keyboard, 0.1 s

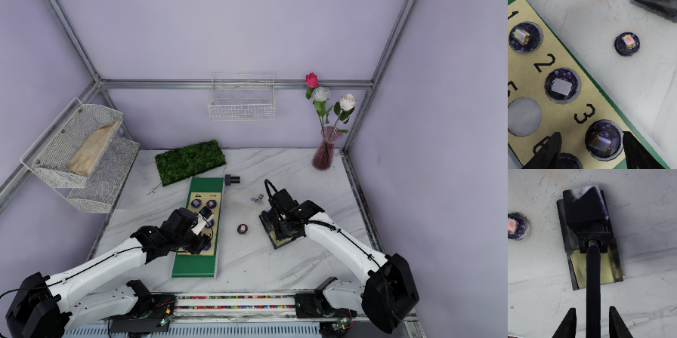R 113 777 349, -6 96 27, 97 -1 23, 30. L -186 795 338, 35 83 43, 77 1 -64, 57. Camera 897, 0 77 63, 100 0 0

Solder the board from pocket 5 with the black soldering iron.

-
